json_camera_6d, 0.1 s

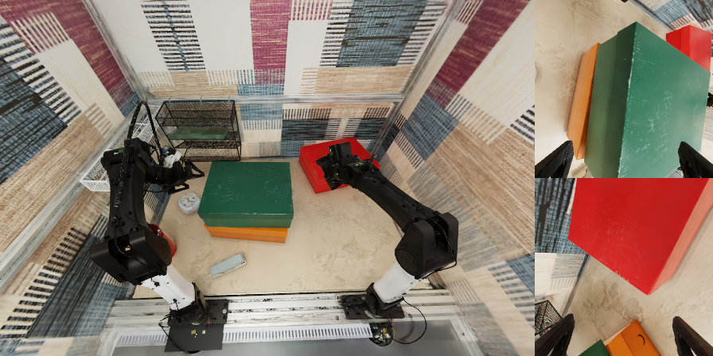R 254 -27 792, -4 -4 100, 50 87 6, 91. L -271 9 662, 55 15 82, 77 -47 -43, 93. Camera 796, -1 -63 -78
{"right": {"position": [0.254, -0.027, 0.792], "rotation": [0.868, -0.497, 0.016, 0.495, 0.867, 0.055], "gripper": 0.091}, "left": {"position": [-0.271, 0.009, 0.662], "rotation": [-0.321, -0.871, 0.372, 0.769, -0.468, -0.435], "gripper": 0.093}}

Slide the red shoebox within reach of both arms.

{"right": {"position": [0.274, -0.046, 0.809], "rotation": [0.912, -0.409, -0.014, 0.409, 0.910, 0.061], "gripper": 0.091}, "left": {"position": [-0.271, 0.007, 0.661], "rotation": [-0.318, -0.876, 0.362, 0.770, -0.461, -0.441], "gripper": 0.093}}
